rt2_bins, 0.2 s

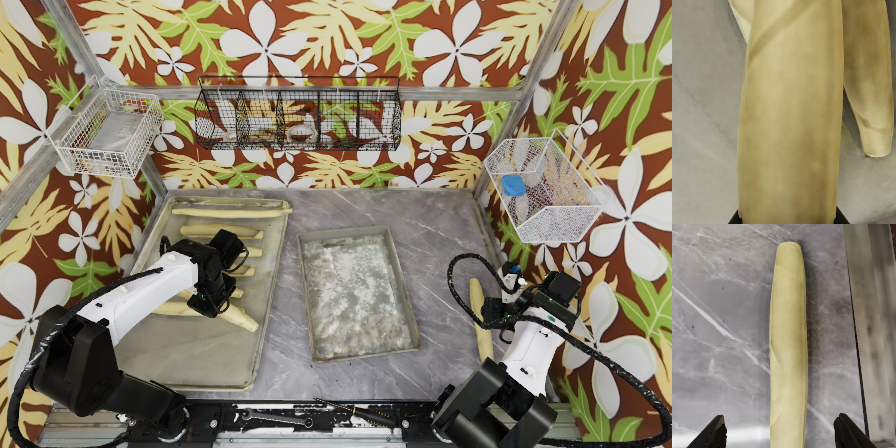R 219 -445 122, 47 -3 -88, -10 -99 -2, 54. L 246 242 104, 8 18 -98, 92 -39 0, 41. Camera -118 -57 881, 63 0 -78, 0 -100 0

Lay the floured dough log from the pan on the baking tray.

0 128 128 128 128 128 128 111 115 166 122 128 128 164 255
